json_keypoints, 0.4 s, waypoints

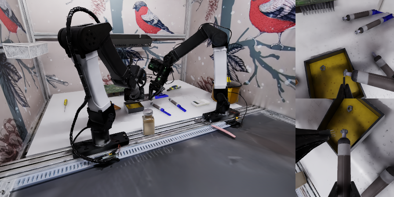R 230 -4 75, -7 56 -83, 60 -64 -48, 18. L 251 77 71, 68 -35 -64, -39 -92 8, 3. Camera -511 336 390, 85 -37 -37, -40 -92 0
{"right": {"points": [238.7, -71.1, 173.9, 219.0, 7.7, 83.6, 241.6, -16.6, 65.4]}, "left": {"points": [168.5, 118.8, 147.6, 246.1, 66.7, 71.5, 254.9, 87.5, 69.7]}}

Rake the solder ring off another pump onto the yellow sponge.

{"right": {"points": [238.6, -71.0, 174.0, 224.4, 2.0, 79.3, 236.3, -10.9, 69.7]}, "left": {"points": [170.8, 114.0, 142.6, 249.2, 62.8, 66.9, 257.0, 81.2, 65.2]}}
